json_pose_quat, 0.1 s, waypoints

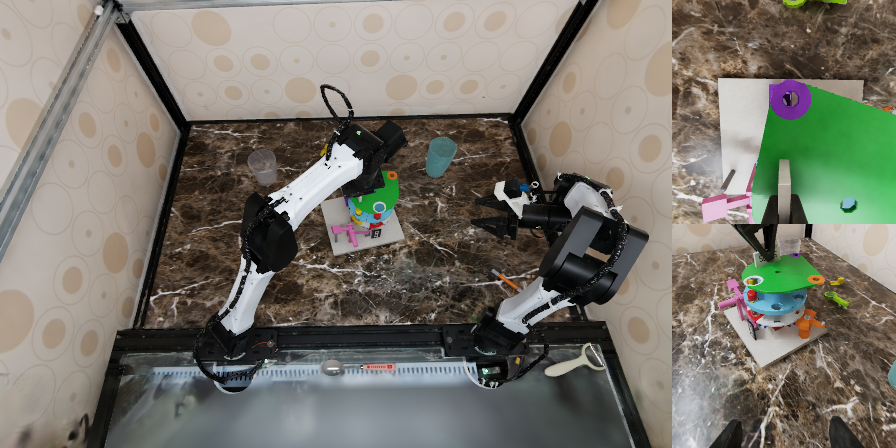R 272 -294 177, 35 86 -37, 93 -37 1, 55. L 351 -6 166, 28 4 -96, 22 -97 2, 6. Camera -150 43 923, 47 1 -88, -2 -100 -2
{"right": {"position": [0.272, -0.294, 0.177], "rotation": [0.311, -0.682, -0.469, -0.467], "gripper": 0.055}, "left": {"position": [0.351, -0.006, 0.166], "rotation": [0.005, -0.983, -0.112, -0.145], "gripper": 0.006}}

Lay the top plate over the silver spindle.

{"right": {"position": [0.272, -0.293, 0.177], "rotation": [0.310, -0.683, -0.470, -0.466], "gripper": 0.056}, "left": {"position": [0.345, 0.000, 0.166], "rotation": [0.016, -0.985, -0.110, -0.132], "gripper": 0.000}}
